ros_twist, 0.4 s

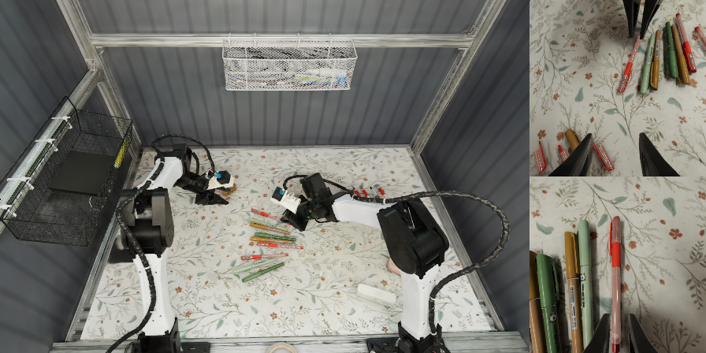R 397 -13 30, 29 58 -76, 90 -43 1, 19. L 446 184 93, 5 -75 -66, -98 9 -17, 46. Camera -134 61 877, 64 -1 -77, -2 -100 -1

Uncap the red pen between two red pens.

right_twist: {linear: {x: 0.000, y: 0.000, z: 0.000}, angular: {x: 0.00, y: -0.01, z: -0.01}}
right_gripper: {position: 0.019}
left_twist: {linear: {x: 0.000, y: 0.000, z: 0.000}, angular: {x: 0.00, y: 0.00, z: 0.00}}
left_gripper: {position: 0.046}
